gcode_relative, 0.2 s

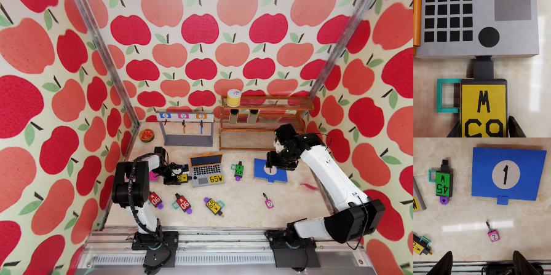R 259 -236 212, 19 5 -98, -12 -99 -8, 65. L 296 231 16, 5 -48 -88, -99 -12 0, 44. Camera -131 77 889, 64 0 -77, -1 -100 0

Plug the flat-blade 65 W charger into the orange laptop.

T1 G91 G1 X0.0 Y0.0 Z0.0 A0.0 B0.0 C0.0 S65.1
T2 G91 G1 X-1.0 Y8.2 Z0.0 A0.0 B0.0 C0.0 S0.0
